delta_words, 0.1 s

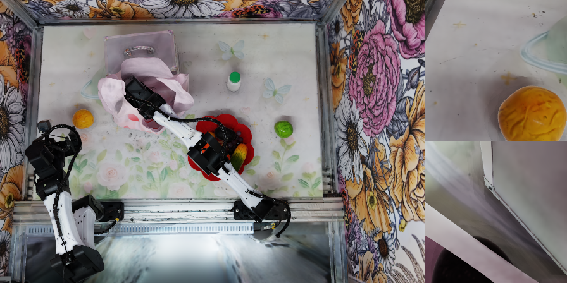R -299 1357 386, -46 82 34, 58 -1 82, 66. L -521 1245 229, -16 59 79, 98 0 19, 94. Camera 1410, 0 99 16, 100 0 0

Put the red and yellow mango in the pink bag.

R right 14 up 62 near 11 cw 1 open 1 L right 0 tipaway 0 open 1
